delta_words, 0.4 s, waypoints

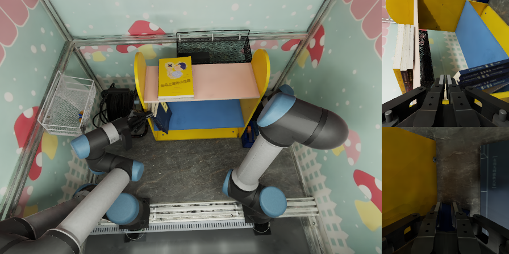R 358 1025 607, -46 89 -7, 89 46 3, 17. L -174 716 448, 71 27 65, -16 96 -23, 4. Camera 1075, 1 88 48, 100 -1 0

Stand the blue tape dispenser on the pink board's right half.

R right 8 up 4 near 60 tipaway 0 open 1 L right 0 close 1
